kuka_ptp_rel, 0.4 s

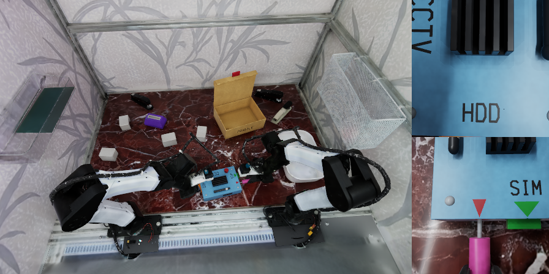R joints 15 76 31 -42 -35 -83, 149 -159 34, -11 57 -82, 98 17 -2, 14. L joints -54 74 28 -17 11 22, 131 62 29, 10 -48 -87, -98 -19 -1, 21. Camera -199 32 872, 57 -2 -82, -6 -100 -2

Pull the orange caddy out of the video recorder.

R: PTP_REL {A1 0.96, A2 0.05, A3 -0.09, A4 0.82, A5 -0.76, A6 0.80}
R: GRIP(0.0)
L: GRIP(0.0)
